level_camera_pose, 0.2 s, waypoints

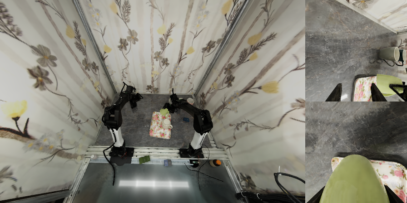R 163 770 542, -41 87 27, 85 47 -23, 78. L -116 698 638, 58 67 47, 76 -65 0, 38. Camera 877, 1 76 65, 100 -2 0
R541692386459587527585547477078 L471674409558567547576435500038

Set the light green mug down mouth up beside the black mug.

R532682386436571528564570469037 L479661404579536549547412489040
